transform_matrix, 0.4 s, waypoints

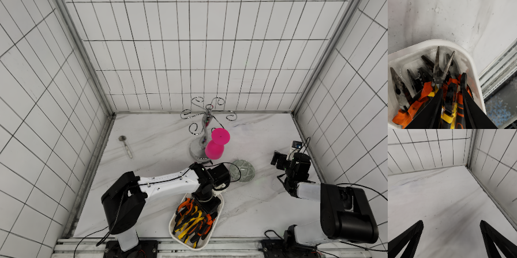R 375 -378 89, 88 -21 -41, -25 -97 -4, 94. L 135 2 76, -13 -17 -98, -75 -62 21, 32. Camera -132 57 884, 65 0 -76, -1 -100 -1
right matrix: 0.394 -0.250 0.885 0.375 -0.136 -0.968 -0.213 -0.378 0.909 -0.037 -0.415 0.089; gripper: 0.094
left matrix: 0.645 -0.754 -0.126 0.135 -0.762 -0.624 -0.173 0.002 0.052 0.208 -0.977 0.076; gripper: 0.032

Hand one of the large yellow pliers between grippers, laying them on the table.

left matrix: 0.632 -0.763 -0.134 0.133 -0.774 -0.612 -0.163 0.005 0.042 0.206 -0.978 0.067; gripper: 0.031
